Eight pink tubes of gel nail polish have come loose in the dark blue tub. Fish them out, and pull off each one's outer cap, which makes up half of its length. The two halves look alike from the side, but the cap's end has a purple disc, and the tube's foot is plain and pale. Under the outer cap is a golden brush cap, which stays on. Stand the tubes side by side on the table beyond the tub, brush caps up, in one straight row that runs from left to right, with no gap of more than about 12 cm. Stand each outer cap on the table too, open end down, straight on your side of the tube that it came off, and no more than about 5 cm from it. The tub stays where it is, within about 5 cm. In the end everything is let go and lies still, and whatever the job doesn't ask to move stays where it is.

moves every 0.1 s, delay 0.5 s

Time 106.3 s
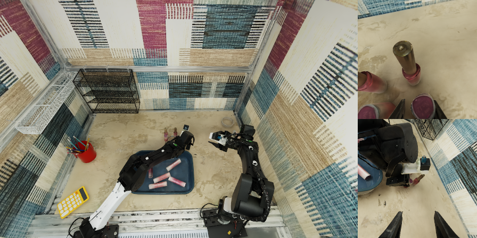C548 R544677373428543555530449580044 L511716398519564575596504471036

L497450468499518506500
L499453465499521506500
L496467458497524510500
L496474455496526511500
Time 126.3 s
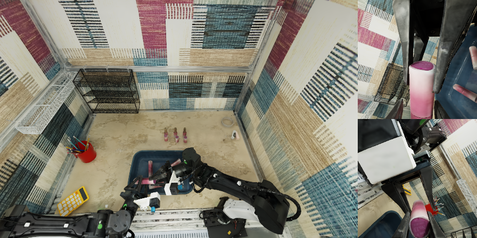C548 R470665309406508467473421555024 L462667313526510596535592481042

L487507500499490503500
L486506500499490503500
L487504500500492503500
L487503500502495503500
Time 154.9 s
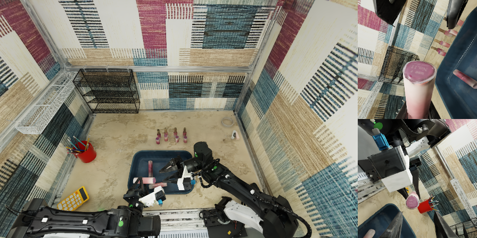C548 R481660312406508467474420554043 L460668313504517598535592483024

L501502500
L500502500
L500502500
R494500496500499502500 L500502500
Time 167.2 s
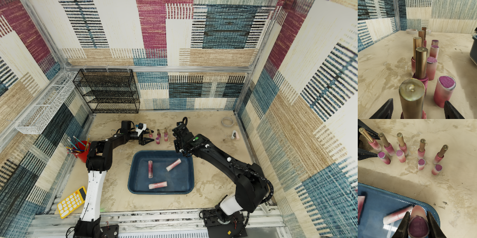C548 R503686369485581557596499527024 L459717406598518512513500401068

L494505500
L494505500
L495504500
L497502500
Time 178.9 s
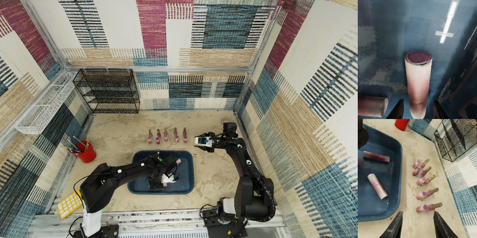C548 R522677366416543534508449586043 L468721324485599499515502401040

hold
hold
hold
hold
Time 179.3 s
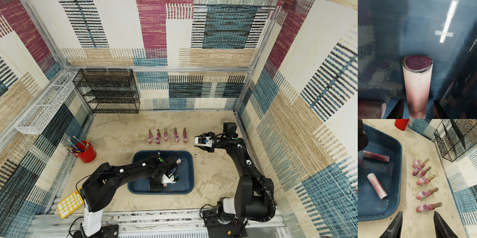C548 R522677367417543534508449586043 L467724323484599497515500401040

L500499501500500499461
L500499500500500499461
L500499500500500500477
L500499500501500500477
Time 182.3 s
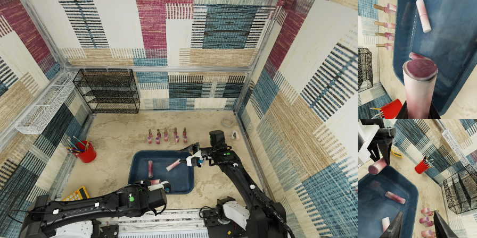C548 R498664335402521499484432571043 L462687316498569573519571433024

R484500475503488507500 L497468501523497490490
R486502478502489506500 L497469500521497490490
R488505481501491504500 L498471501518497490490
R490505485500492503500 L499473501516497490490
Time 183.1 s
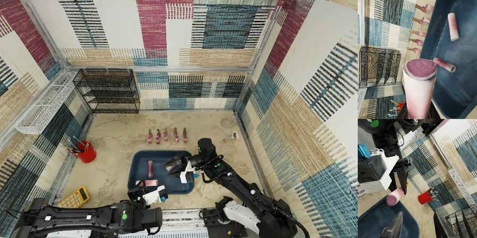C548 R485659317404508473477423559043 L460678314503540591524588460024

R493513488499494500500 L498476498515498492490
R494512489499494500500 L497477498515499493490
R495511492499496500500 L497480499513499494490
R497511494498497499500 L498481499510499494490
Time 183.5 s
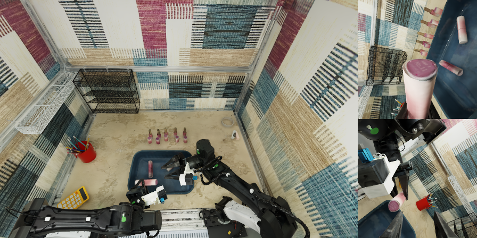C548 R483658315405506469477420556043 L460676314503533594527591467024

R498512496497498498500 L499481500508499494490
R498512497497498498500 L500483500507499494490
R498512497497498498500 L500484500506499494490
R498512497497498498500 L500484499506499494490
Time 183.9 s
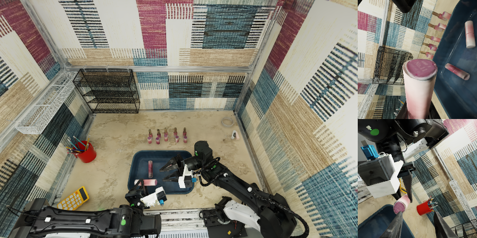C548 R482658313406505465476419553043 L459674313503525597529592475024

R499511497497499498500 L500486499505499494490
R500506497 L500489500504500495490
R500502499 L500492501502500497490
L501495500
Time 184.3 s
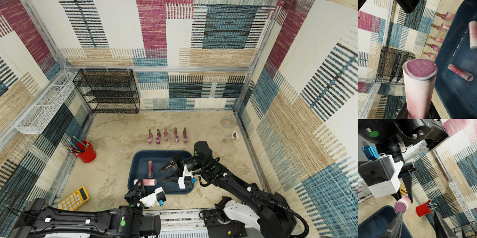C548 R481659312407504464476419553043 L459672313503522597529593478024

hold
L502503500
L502503500
L502503500
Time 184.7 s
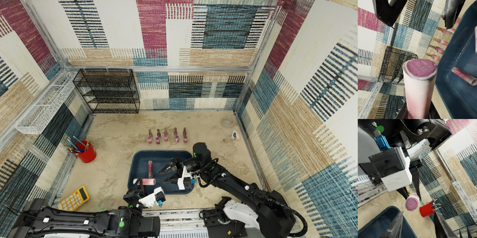C548 R481661312407505463474421555043 L459669313504518598535592482024

L502503500
L501502500
hold
hold
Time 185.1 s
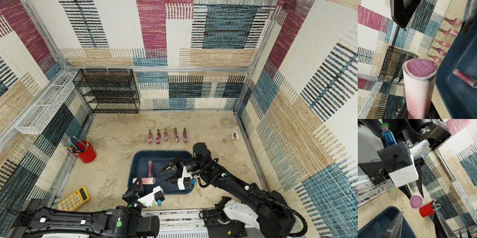C548 R481661312407505463474421555043 L459668313504517598536592482024

hold
R493502496
R487504493501501499500
R482506493
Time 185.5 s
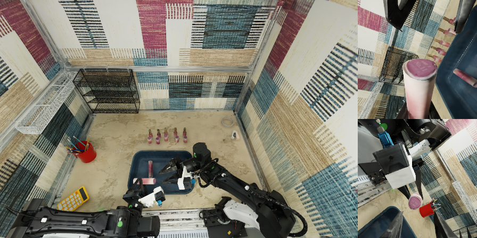C548 R481661312407505463474421555043 L459669313504517598534592482024

R482507498500503499500
R484506503500504500500
R487504504501504501500
R490501503501504501500
R490500503501503501500
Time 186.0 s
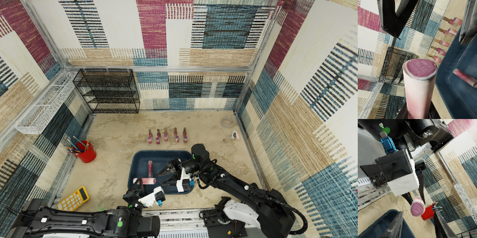C548 R478662308408505460472421554043 L459669313504517598534592482024

R490501503
R489502503
R491501503
R494498503
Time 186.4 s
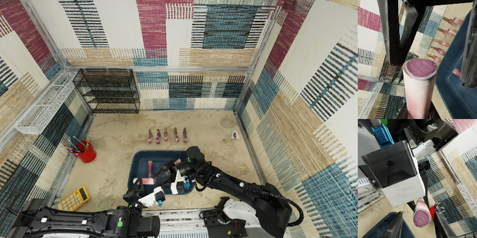C548 R474664308408506462472421555043 L459669313504518598534592482024

R496497503502502501500
R497496503
R497496503
R498496503
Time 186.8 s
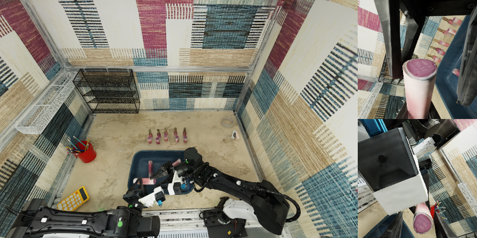C548 R472665307408506462472422555043 L459669313504518598534592482024

R498496502
R498496502
R498496502
R498496501
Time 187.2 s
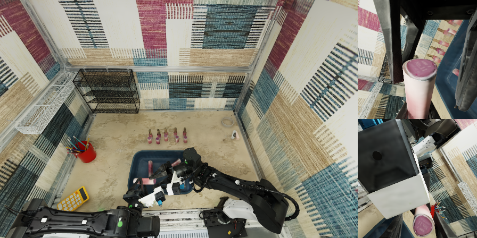C548 R471666308407506463472421555043 L459669313504518598534592482024

R499497501
hold
hold
hold
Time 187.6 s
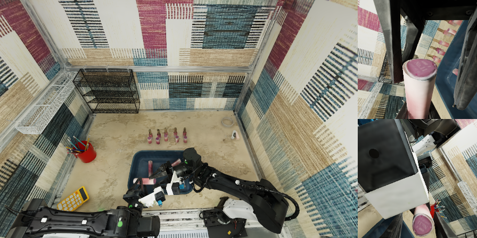C548 R471665308407507464473421555043 L459669313504518598534592482024

hold
hold
hold
R498501500
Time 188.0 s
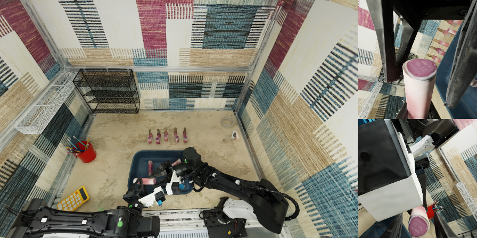C548 R471664308407506464474420554043 L459669313504518598534592482024

R496502501
R496501501
R498499500
R499496499501500502460
R500496499501500502460
R500498499501500502477
R500498498500500502477
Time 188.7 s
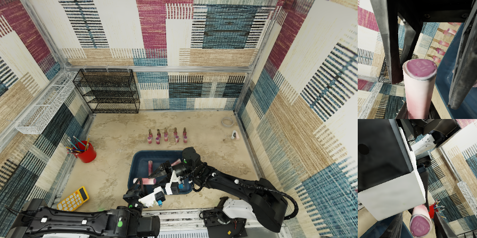C548 R470666309407507464472422555043 L459669313504518598534592482024

R500498498500500502477
R500499498
hold
R506499497 L495504501499498501490
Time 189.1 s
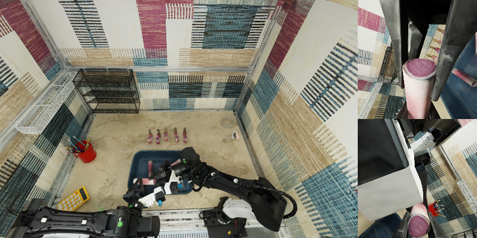C548 R470666309407507465473421555024 L459669313504519598534592481024

R512497497 L489507501498497501490
R518494495 L483510502498496502490
R523492494500499499490 L478511503498495503490
R524491493 L474511504498494505490
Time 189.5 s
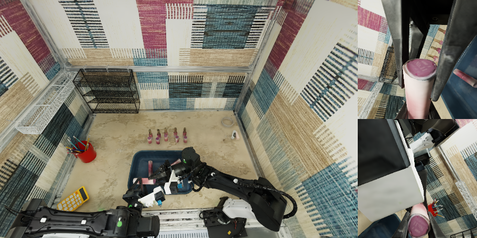C548 R469665309406506466475420555024 L459668313504517598535592482024

R517497495 L480510503498496504490
R513501496500498498490 L483511502497498505490
R512503499499498498490 L485511501498499505490
R512503502 L486508501498499503490
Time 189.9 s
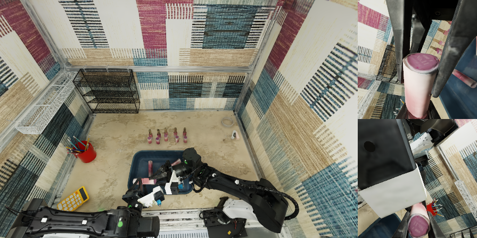C548 R472663309406505466476420555024 L457670313502518598538591482024

R512504504 L488507501499500503490
R512504503499499497490 L489507501499500503490
R512503503 L490507501499500503490
R510503502 L493506501499500503490
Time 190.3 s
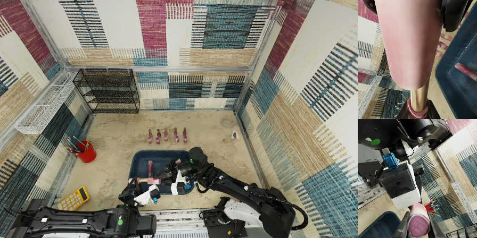C548 R476660308406504466476419554024 L452671314499519598537591483024

R507502501 L496506501499500503490
R505501500 L497505501499500503490
R504500500 L498504501
R504500501 L498504501
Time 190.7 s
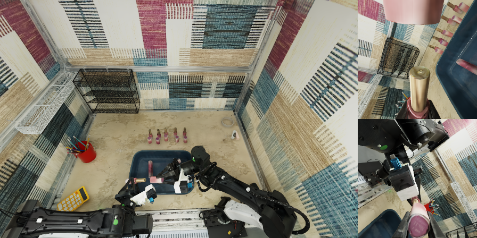C548 R479660309406505466476419554024 L449672314498519598537591483024

R503499501 L497504500
R502498501 L498503500
R500498501 L499502500
hold
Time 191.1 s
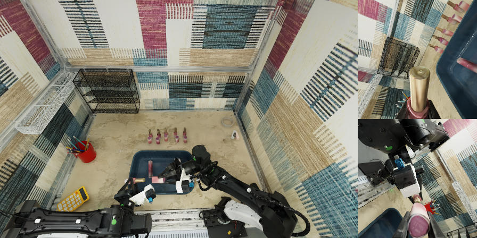C548 R480661309407506465475420554024 L449673315498519598536592483024

hold
hold
hold
hold
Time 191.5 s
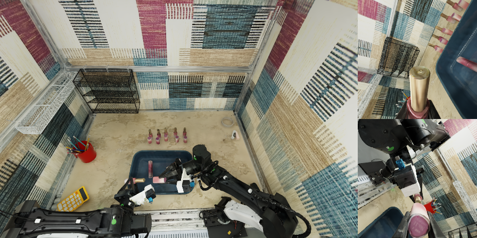C548 R480661309407506465474420555024 L448673315498520598535592482024

R502502507495507499490 L498501505497500497490
R504505515491513497490 L496501511495501495490
R506508522487519496490 L494502520491503490490
R507514525483522494490 L498501526488505487490
R506518527481523494490 L504501532485509485490
R506518528481524494490 L509501536484512484490
R506519529480524494490 L512502536484516483490
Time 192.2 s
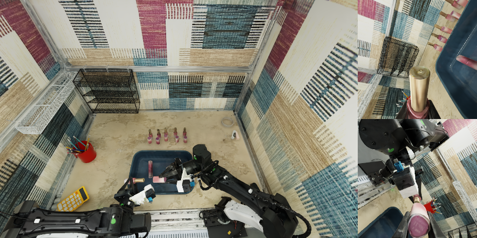C548 R481660310406506468476421556024 L446675316496522597535592480024

R507519529480525493490 L515502535485519482490
R508521530479525493490 L517500534486521481490
R509523530479525493490 L519495535488522480490
R509525530478526493490 L521490539490523478490
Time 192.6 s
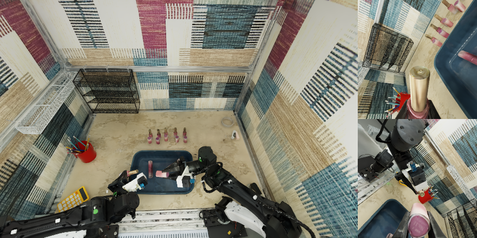C548 R483662317401506486485430570024 L438676326496537593548582469024

R509526530478526492490 L522486542491524477490
R510526528479525493490 L523485544493525476490
R510524527480524493490 L523484545495526476490
R508518521485519495490 L525482536499523480490
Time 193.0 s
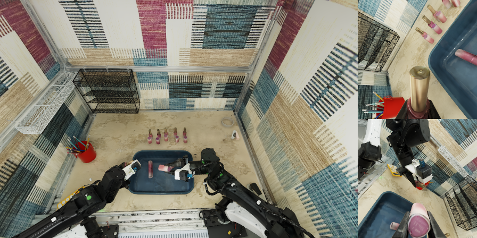C548 R485663324401509506499441581024 L433682338506555583556567451024

R507514519486518496490 L524482537501523480490
R507509520487519497490 L522483539502523480490
R505505518489516498490 L517483538503520482490
R506506519488517498490 L515486541503519482490
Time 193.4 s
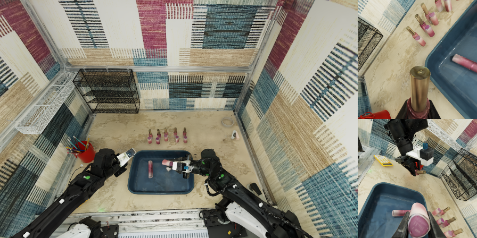C548 R488668332405519526516456588024 L431686350526566570561546435024

R506509520487518497490 L517486541503520481490
R505509518488516497490 L516486540504518483490
R506509519488517497490 L514490541504517482490
R507509520488518497490 L515492540504518481490
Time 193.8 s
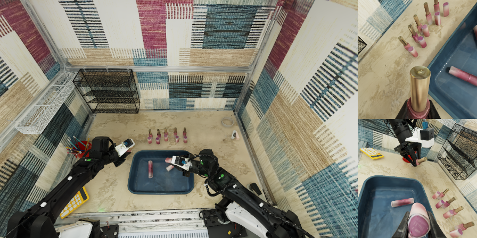C548 R490671336411527538528466590024 L432688361545566560558529424024

R506509518489517497490 L514491538505517482490
R506509518489517497490 L513495539505517481490
R507509519488518497490 L514496538505517479490
R506508517489517498490 L513495536505515481490
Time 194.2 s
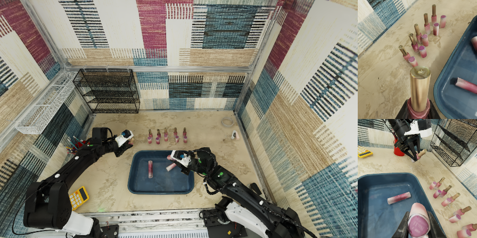C548 R492673341419534547540474588024 L433690372561561551552518417024

R507508517489518498490 L513501534505515480490
R507509517489518497490 L514504533505515479490
R507508517490517497490 L514504532505514479490
R507508517490517497490 L515513526505512481490
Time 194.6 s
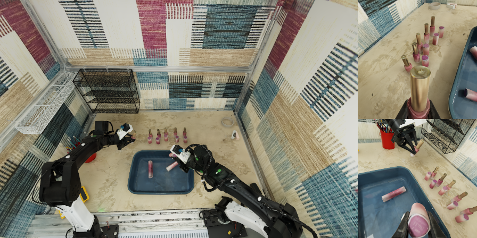C548 R494675346428543554552481583024 L435692385575551542545508411024

R508509517489518497490 L518519519504510482490
R507509516490517498490 L518518517505509484490
R508510518489519497490 L519522514506508486490
R509511519488520497490 L520525511507508489490
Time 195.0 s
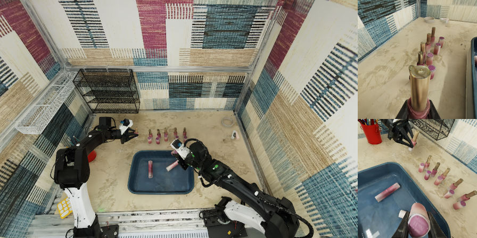C548 R496677351438551560564488576024 L438698397586538534537501407024

R508509516490517497490 L519515506507507491490
R510510517489519497490 L518516503506507493490
R511512518488521496490 L515518501506506494490
R512513522486523495490 L512521499505506495490
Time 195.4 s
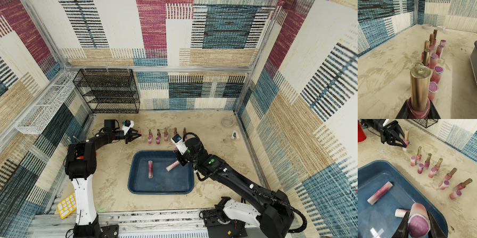C548 R497679355449559562574493567024 L440709401591528531533494406024

R515514523485525494490 L511523497503506496490
R514513515489519495490 L511516496503506496490
R514513512490518495490 L510508496502505497490
R513513510491517495490 L510508496501505497490
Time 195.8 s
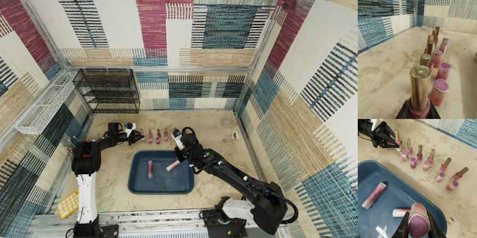C548 R498681360460568562583498556024 L442715404593522530532496405024

R511511512492516496490 L510508496500504498490
R510509509495512497490 L510508496500504498540
R509508504497508497490 L510508496500504498540
R507506503498506498490 L509508496500504498537
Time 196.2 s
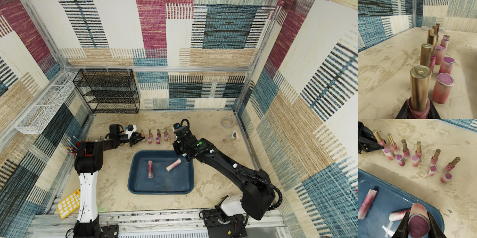C548 R500683366474577558591500541024 L443719404593520530531498405024

R505505504500504498490 L505503498501503498507
R504504504500504498490 L502497500
R503505504500504498490 L500497501
R503505504500503498490 L499498501
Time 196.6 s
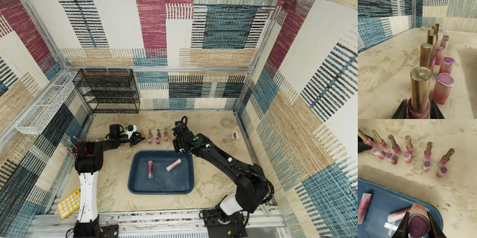C548 R502684368481581555595501531024 L444720404594520529530498405062

R502503503 L499498501
L497497503
L496496505
L494496507
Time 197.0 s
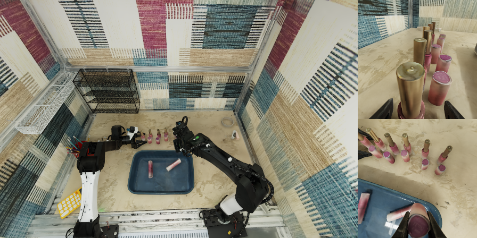C548 R502685368483582555596500529024 L445721403595518526527497404068

L492497506
L491499505
L492501503
L492502501
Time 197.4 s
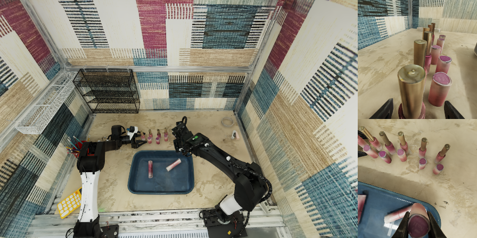C548 R503686369485582555596499527024 L445720404595518526527498404068

L492503500
L493503499
L493503500
L494502500
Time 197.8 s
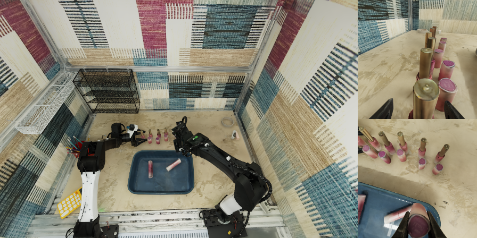C548 R503686369485582555596499527024 L446718406595517525526499403068

L494502500
L496501500
hold
hold
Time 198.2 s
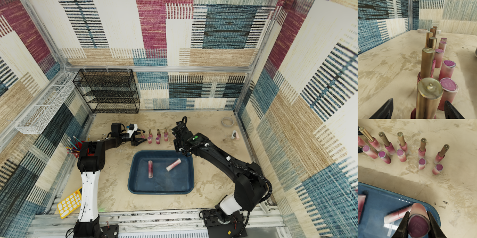C548 R503686369485582555596499527024 L445719406595517525526498403068

hold
hold
L497486497
L494473494
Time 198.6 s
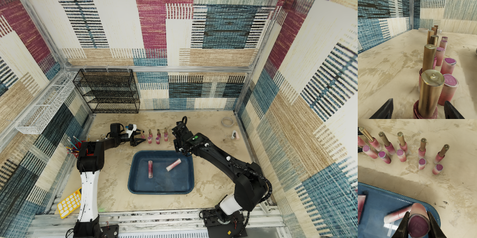C548 R503686369485582555596499527024 L443719406595518526527498404068

L491459492500500501500
L490443490501500502500
L490433489502500502500
L493443490
L496448489501499503500
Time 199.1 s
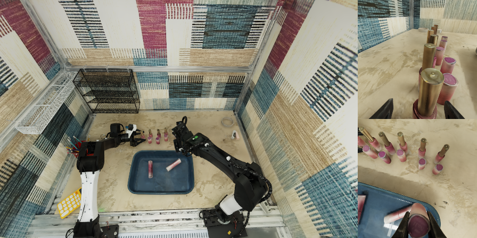C548 R503686369485582555596499527024 L443720405595518525527496404068

L497450488499499504500
L497445487498498506500
L496448491500498506500
L493452482500497508500
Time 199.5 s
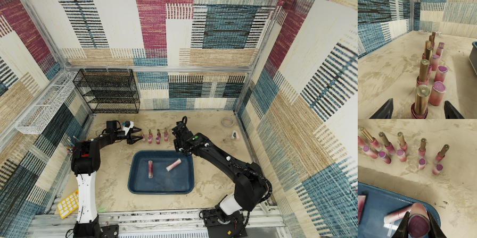C548 R503686369485582556596499527024 L440706403594520526527496404068

L491460472498496509500
L489464463496496510500
L491472468497497508500
L491480464497497508473
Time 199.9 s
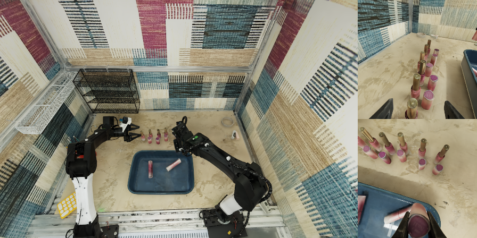C548 R503686369485582556596499527024 L439695401594523525527494404068

L490490458496497509473
L488493451494496510486
L490489461497497508500
L492488470499498507500
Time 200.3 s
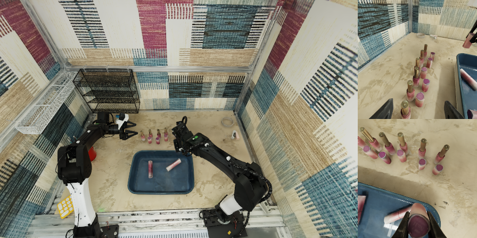C548 R503686369485582556596499527024 L437684394592530527530496405068

L495493476500499506500
L495498476498499505500
L495497475498498505500
L494493476499498505500
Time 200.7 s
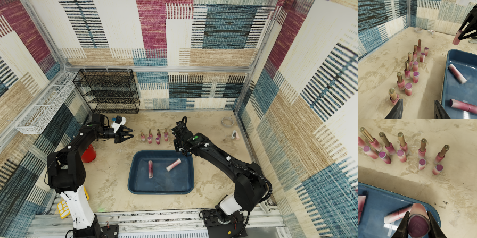C548 R503686369485582556596499527024 L433682382589537527532493406042

L494491476500498505500
R487500503 L494492476500499505500
R474500506500499500490 L495494475499499505500
R462502509500498500490 L495495477499499505500
